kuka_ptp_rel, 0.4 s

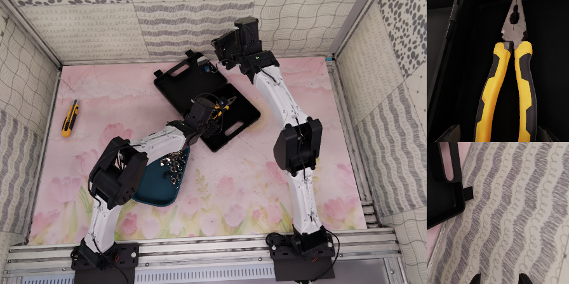R joints 17 137 136 -29 -16 -100, 625 -68 218, 70 51 -50, 41 29 86, 31. L joints -40 129 87 -3 -11 19, 464 -36 30, 64 -30 -71, -67 -66 -34, 63. Camera -8 -29 924, 38 -2 -92, -5 -100 0

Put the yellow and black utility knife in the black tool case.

R: PTP_REL {A1 0.00, A2 0.00, A3 0.00, A4 0.00, A5 -0.06, A6 0.00}
R: GRIP(30.9)
L: PTP_REL {A1 -0.26, A2 -2.19, A3 1.06, A4 -2.95, A5 -0.62, A6 -0.42}
L: GRIP(62.7)
